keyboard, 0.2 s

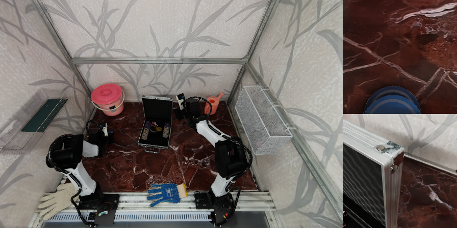R 45 675 608, -43 45 78, 88 1 48, 57. L -440 867 533, -7 55 83, 100 0 9, 45. Camera 886, 0 77 64, 100 0 0

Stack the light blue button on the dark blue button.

R> x1 L> f4 w1 x4
